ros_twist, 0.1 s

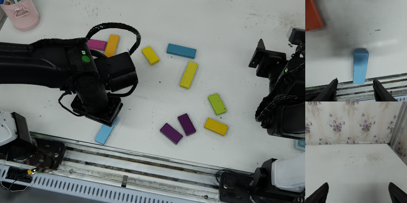R 363 -306 130, 98 -3 -18, -3 -100 0, 91. L 113 118 61, -1 0 -100, -21 -98 0, 54. Camera -131 -61 720, 43 8 -90, 18 -98 0

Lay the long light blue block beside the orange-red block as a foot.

right_twist: {linear: {x: 0.000, y: 0.000, z: 0.000}, angular: {x: 0.00, y: 0.00, z: 0.00}}
right_gripper: {position: 0.091}
left_twist: {linear: {x: -0.037, y: -0.014, z: -0.014}, angular: {x: 0.01, y: 0.00, z: -0.03}}
left_gripper: {position: 0.054}
